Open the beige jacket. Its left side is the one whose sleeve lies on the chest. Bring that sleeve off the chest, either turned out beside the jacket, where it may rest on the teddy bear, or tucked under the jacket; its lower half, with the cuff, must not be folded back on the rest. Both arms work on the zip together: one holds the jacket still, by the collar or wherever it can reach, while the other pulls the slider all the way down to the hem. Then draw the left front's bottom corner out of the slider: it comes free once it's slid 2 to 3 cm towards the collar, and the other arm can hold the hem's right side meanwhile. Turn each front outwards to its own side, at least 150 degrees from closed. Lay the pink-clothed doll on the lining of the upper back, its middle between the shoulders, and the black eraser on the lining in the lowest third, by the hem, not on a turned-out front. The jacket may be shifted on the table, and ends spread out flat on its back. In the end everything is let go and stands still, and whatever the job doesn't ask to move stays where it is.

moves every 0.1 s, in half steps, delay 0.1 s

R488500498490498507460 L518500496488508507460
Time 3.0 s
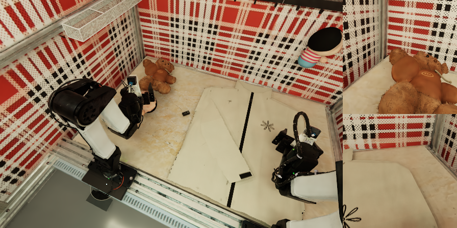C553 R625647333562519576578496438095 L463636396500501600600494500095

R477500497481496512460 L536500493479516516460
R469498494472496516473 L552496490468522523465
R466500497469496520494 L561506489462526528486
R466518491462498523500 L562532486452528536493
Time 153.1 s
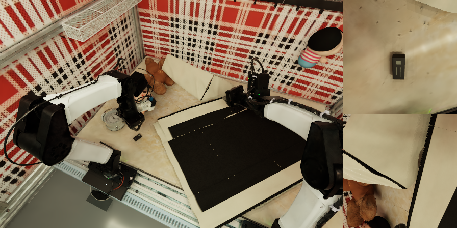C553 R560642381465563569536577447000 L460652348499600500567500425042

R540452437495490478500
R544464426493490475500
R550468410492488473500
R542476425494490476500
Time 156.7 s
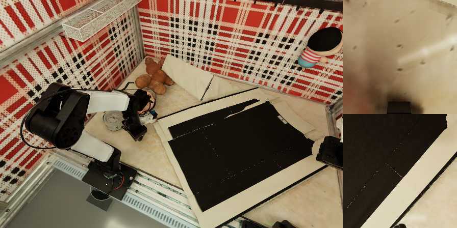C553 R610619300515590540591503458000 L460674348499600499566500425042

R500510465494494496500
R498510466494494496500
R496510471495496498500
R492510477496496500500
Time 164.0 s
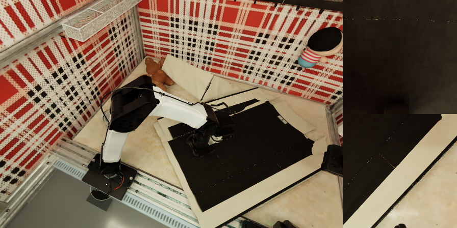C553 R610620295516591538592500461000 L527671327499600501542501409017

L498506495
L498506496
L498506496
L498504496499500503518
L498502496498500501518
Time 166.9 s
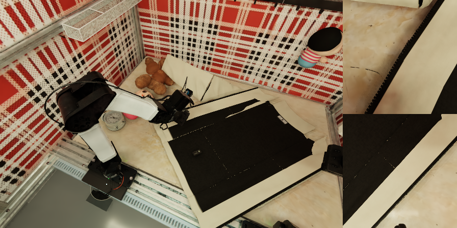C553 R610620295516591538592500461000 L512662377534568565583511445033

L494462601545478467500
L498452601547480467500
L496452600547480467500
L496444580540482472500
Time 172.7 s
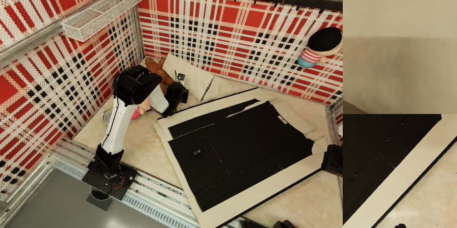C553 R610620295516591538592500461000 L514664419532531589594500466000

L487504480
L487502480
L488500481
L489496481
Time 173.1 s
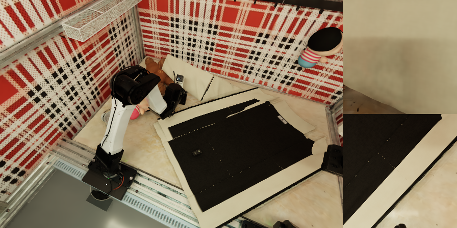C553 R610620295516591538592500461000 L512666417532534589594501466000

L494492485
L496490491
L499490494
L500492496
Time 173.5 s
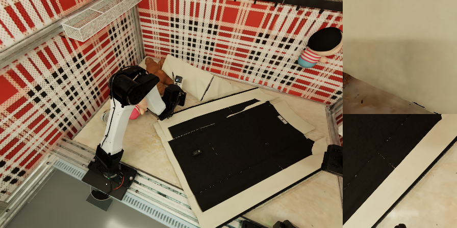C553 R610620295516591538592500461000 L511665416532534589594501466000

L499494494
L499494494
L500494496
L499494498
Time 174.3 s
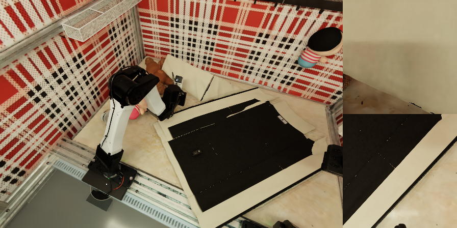C553 R610620295516591538592500461000 L511664415532532589594501466000

L498496496508506514540
L498490495516512526540
L497484493522516536540
L499476494527520541540
L500472496527522543540
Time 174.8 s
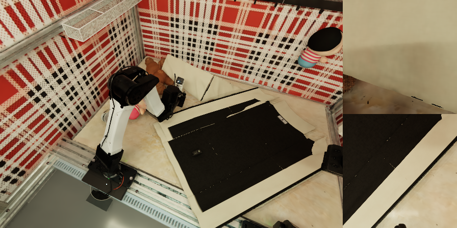C553 R610620295516591538592500461000 L511664414532531590591515462055

L500472496527522543530
L502474495528524544514
L502476495528524544506
L501480497528524544500
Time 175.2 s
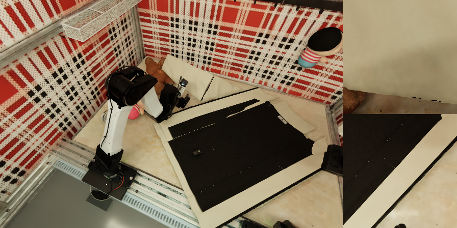C553 R610620295516591538592500461000 L511660412536526590580542456094

L500478500528524544500
L502480505528524544500
L504482509528524544500
L507486510528524544500
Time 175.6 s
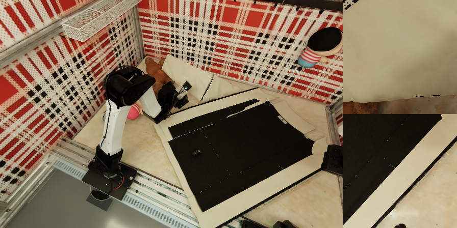C553 R610620295516591538592500461000 L510657412540522589563564456094

L509490511528524544500
L510492513528524544500
L513496514528524544500
L513498516528524544500
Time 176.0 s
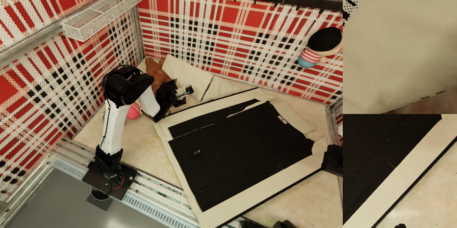C553 R610620295516591538592500461000 L511656413543521588545579459094

L514500518527526543500
L513506516526526545500
L513512516526524545500
L513518514524524546500
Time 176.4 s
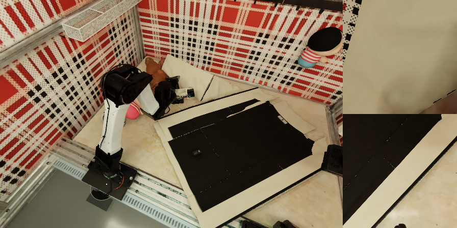C553 R610620295516591538592500461000 L512653415549517586520593470094

L515522513523524547500
L520528526517522538500
L529534537512518532500
L536542548505514526500
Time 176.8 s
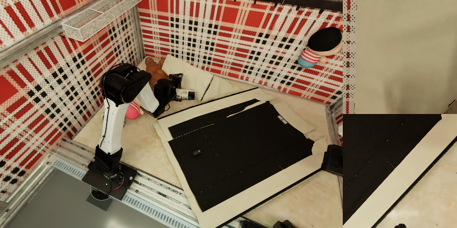C553 R610620295516591538592500461000 L514651418553514583501598483094

L536548548501512523500
L529546542498510520500
L524544535495508518500
L511536519491506515500
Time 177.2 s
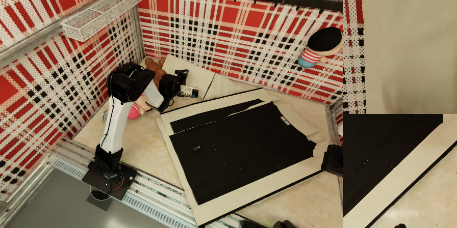C553 R610620295516591538592500461000 L520651425555514582493599489094

L501528506489506509500
L493524494488504507500
L489516490489504505500
L485508485489504505500
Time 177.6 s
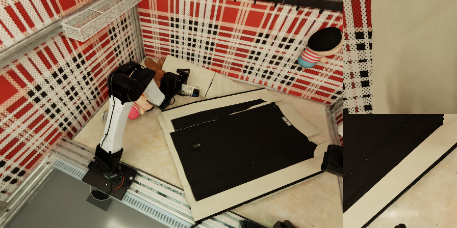C553 R610620295516591538592500461000 L520651425556517582489599487094

L485498485492504501500
L487496484494502501500
L487500486494502501500
L488508488494502501500
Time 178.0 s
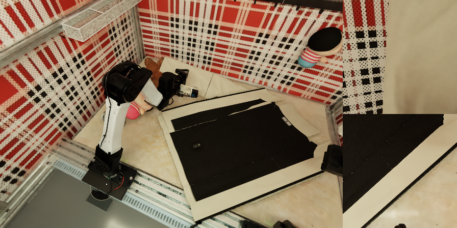C553 R610620295516591538592500461000 L518649422556517581488598487094

L488510488494502501500
L488508488494502501500
L488504488
L492500492
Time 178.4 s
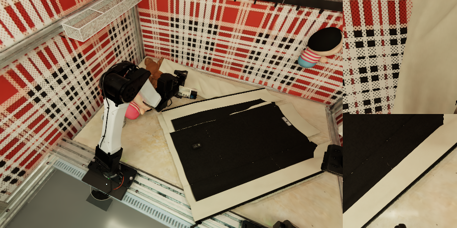C553 R610620295516591538592500461000 L517650420555519581487598486094

L495502498
L497506499
L498508501
L498506501
L498506501
L498506501
L498506501
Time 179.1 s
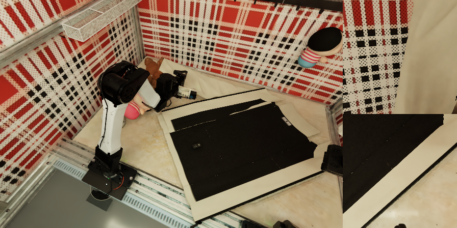C553 R610620295516591538592500461000 L516649419556519581488598486094

L498506501
L500504500
hold
hold
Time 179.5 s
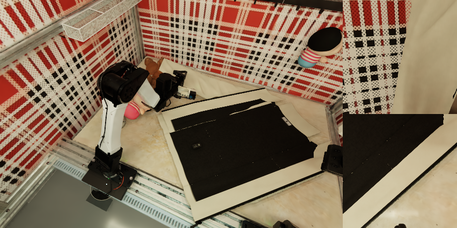C553 R610620295516591538592500461000 L516650419556520580487598485094

hold
hold
hold
L484486479
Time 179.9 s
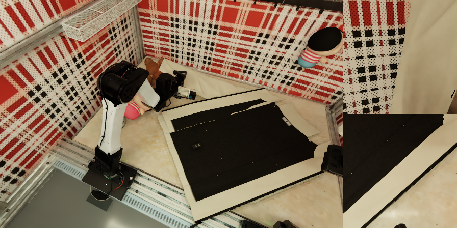C553 R610620295516591538592500461000 L516650419556520580488598484094

L467474455
L467474455
L464464457498498496500
L458468455491496495500
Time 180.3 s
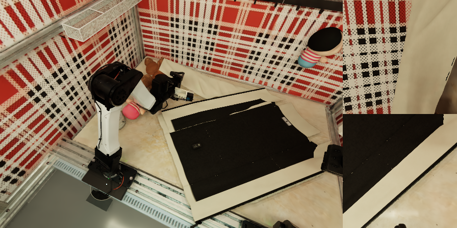C553 R610620295516591538592500461000 L512646414556520580488598484094

L464486461489496496500
L461486465479490492500
L456492469468486486500
L442496462456482484500
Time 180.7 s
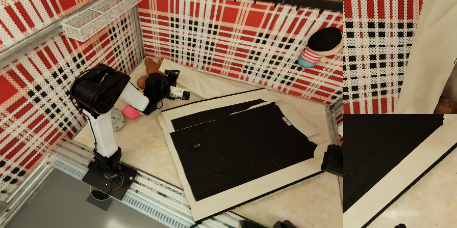C553 R610620295516591538592500461000 L506640408555521581493598479094

L433494462451478482500
L431502462446476482500
L431518458441476484500
L432528453439478485500
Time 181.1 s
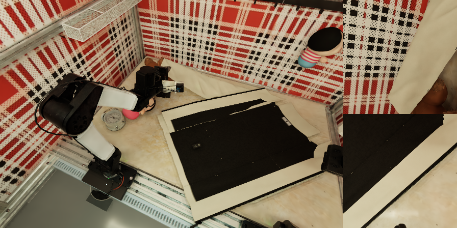C553 R610620295516591538592500461000 L495631402549530582510591461094

L434526453439478485500
L435520452440480483500
L436514454442480482500
L436514454444482481500
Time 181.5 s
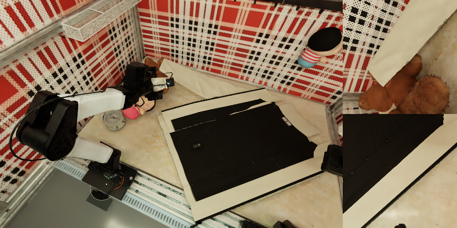C553 R610620295516591538592500461000 L484630396543545578524577442094

L436520449443482479500
L435526446444484481500
L433528442446486480500
L452524451458492483500
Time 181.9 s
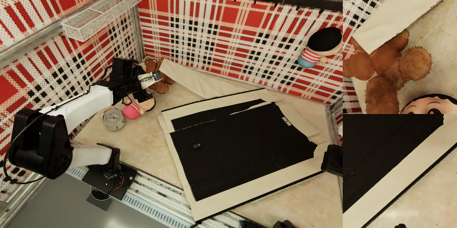C553 R610620295516591538592500461000 L473630391539557572538561431094

L452526451460492483500
L451528452459494481500
L457520462465494485500
L458520459467496484500
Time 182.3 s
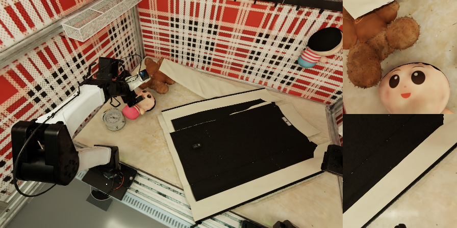C553 R610620295516591538592500461000 L459634385537568563552541425094

L458526455464496483500
L464524461469498485500
L462526462467498484500
L466526462469502483500
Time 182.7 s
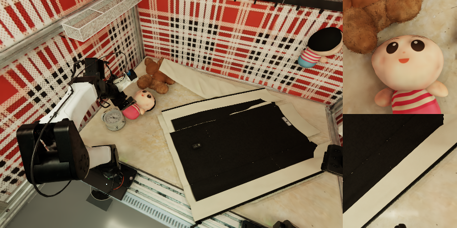C553 R610620295516591538592500461000 L451637380538573556560526425094

L462526464469500485500
L483518470479506487500
L492514473482508488500
L492510477484508489500
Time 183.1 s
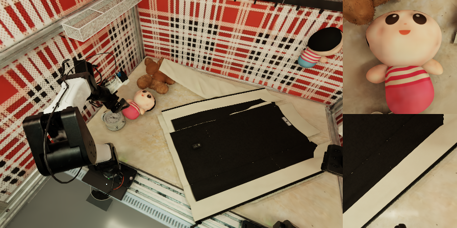C553 R610620295516591538592500461000 L445640376540577549566513426094

L488510481484506489500
L490510482485506491500
L495510483487508490500
L497508484490506491500
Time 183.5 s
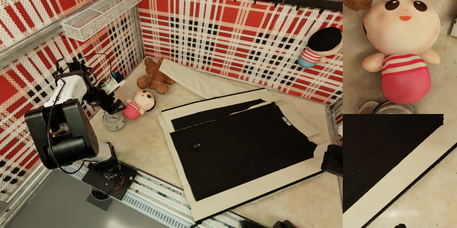C553 R610620295516591538592500461000 L441642374542579545568506427094

L498506486490506491500
L498506486490506491500
L499506487490506491500
L502504490492508492500
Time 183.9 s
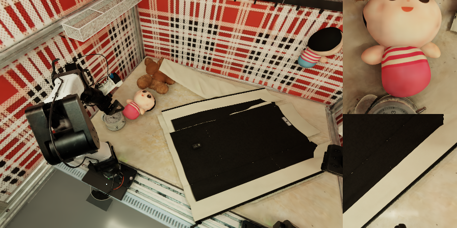C553 R610620295516591538592500461000 L438643373542580543569503428094

L508502492495508493500
L510500493498508495500
L508500494498508495500
L508500494498508495500
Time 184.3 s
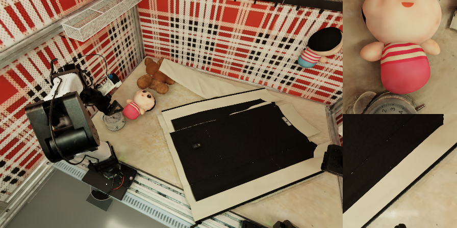C553 R610620295516591538592500461000 L438643373543580542569502427094

L509500496498508495500
L509500496496506495500
L507500497
L505500498
